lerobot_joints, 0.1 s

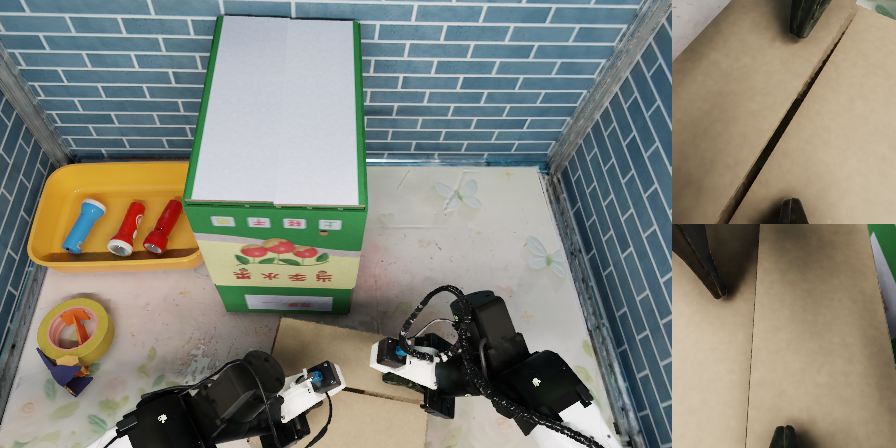R joints 25 61 54 -52 -35 -45, 187 -111 211, 13 70 -70, 98 -18 1, 0. L joints -58 67 51 -29 9 8, 157 2 198, 24 -68 -69, -94 -34 1, 0. Camera -5 5 963, 52 -5 -85, -2 -100 4
{"right_j1.pos": 24.6, "right_j2.pos": 61.3, "right_j3.pos": 54.5, "right_j4.pos": -52.2, "right_j5.pos": -34.9, "right_j6.pos": -45.1, "right_grip.pos": 0, "left_j1.pos": -58.0, "left_j2.pos": 66.8, "left_j3.pos": 51.3, "left_j4.pos": -28.6, "left_j5.pos": 9.1, "left_j6.pos": 8.0, "left_grip.pos": 0}

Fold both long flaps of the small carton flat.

{"right_j1.pos": 26.6, "right_j2.pos": 60.1, "right_j3.pos": 51.8, "right_j4.pos": -49.9, "right_j5.pos": -32.8, "right_j6.pos": -42.5, "right_grip.pos": 0, "left_j1.pos": -55.9, "left_j2.pos": 67.9, "left_j3.pos": 49.8, "left_j4.pos": -27.9, "left_j5.pos": 12.5, "left_j6.pos": 10.2, "left_grip.pos": 0}
